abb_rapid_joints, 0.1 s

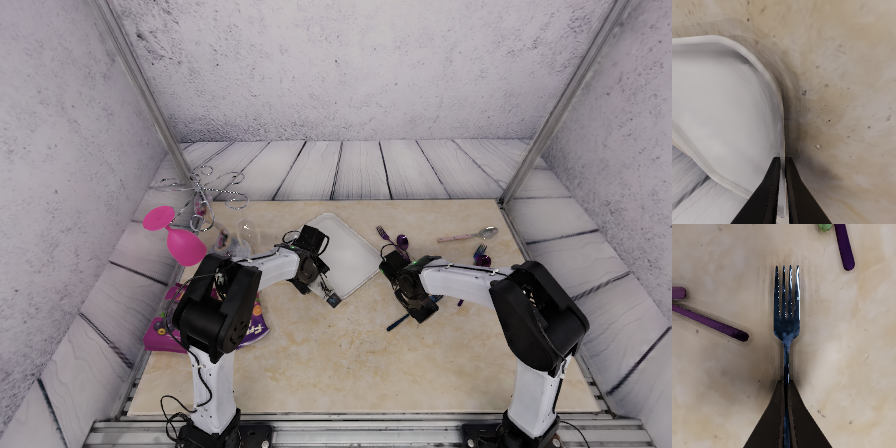R joints 33 112 67 -45 18 90, 310 -165 14, 17 -27 -95, -85 -53 -1, 5. L joints -23 116 72 -24 3 114, 402 123 19, 32 -19 -93, -61 71 -35, 4. Camera -60 63 800, 66 0 -75, 0 -100 -1
T_ROB_R: MoveAbsJ [33.2,112.4,67.4,-45.4,18.4,90.4], vmax, fine, tool0;
T_ROB_R: g_MoveTo 4.7;
T_ROB_L: MoveAbsJ [-23.4,116.2,71.9,-24.4,3.2,114.0], vmax, fine, tool0;
T_ROB_L: g_MoveTo 3.5;

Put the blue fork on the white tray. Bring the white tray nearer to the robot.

T_ROB_R: MoveAbsJ [32.9,112.4,67.3,-46.3,17.5,90.6], vmax, fine, tool0;
T_ROB_R: g_MoveTo 0.0;
T_ROB_L: g_MoveTo 0.0;
